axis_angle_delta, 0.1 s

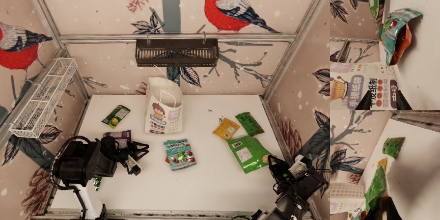R 257 -412 129, 94 8 -33, -26 -49 -84, 12. L 323 141 83, 35 -92 -18, -17 13 -98, 35. Camera -120 22 909, 64 3 -77, 2 -100 -2

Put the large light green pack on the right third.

right position: -1.0 -3.1 -3.6; rotation: -0.09 0.37 -0.92 9.8; gripper: 1.0
left position: 0.0 0.0 0.0; rotation: 0.89 -0.13 0.44 0.1; gripper: 3.4
